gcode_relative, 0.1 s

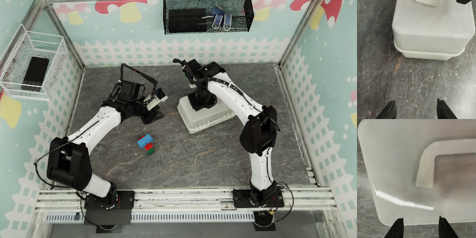R 348 -78 166, 13 1 -99, 34 -94 3, 36. L 331 99 156, 32 -63 -71, -89 -46 1, 42. Camera -165 4 948, 50 1 -86, -1 -100 -2

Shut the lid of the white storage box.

T1 G91 G1 X-0.2 Y-0.1 Z-0.4 A-0.1 B0.1 C-0.1 S37.8
T2 G91 G1 X0.0 Y0.0 Z0.0 A0.0 B0.0 C0.0 S41.8
